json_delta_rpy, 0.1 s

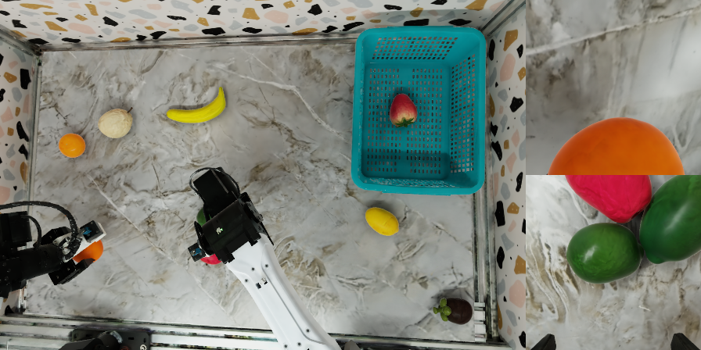R 305 -45 111, -9 11 -99, 87 49 -3, 75. L 243 335 92, 6 -12 -99, -81 -58 2, 60. Camera 361 -167 854, 7 12 -99, 1 -99 -12

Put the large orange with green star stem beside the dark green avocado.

{"right": {"position": {"x": 8.1, "y": -11.3, "z": 2.0}, "rotation": {"roll": 0.2, "pitch": 0.0, "yaw": -4.1}, "grip": 0.81}, "left": {"position": {"x": 3.0, "y": -14.2, "z": 1.6}, "rotation": {"roll": 0.2, "pitch": 0.0, "yaw": -0.8}, "grip": 0.54}}
